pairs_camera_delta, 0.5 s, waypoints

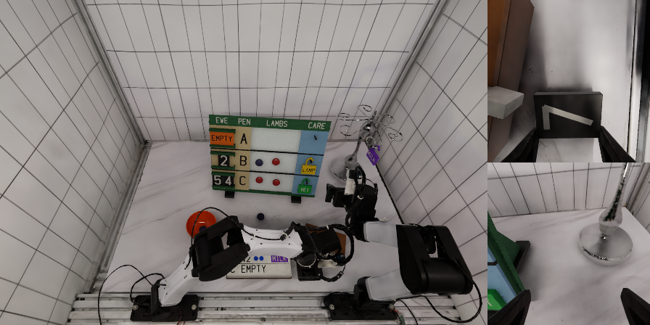R 376 96 931, 4 -43 90, 100 6 -1, 94. L 221 360 823, 27 62 73, -3 77 -64, 59. Camera 885, -1 -65 -76

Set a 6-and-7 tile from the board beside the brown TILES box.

R: position x=+0 y=+0 z=+0 | L: position x=-4 y=+4 z=+2 rotation rx=-0.7 ry=-0.7 rz=+1.2 grip=-11
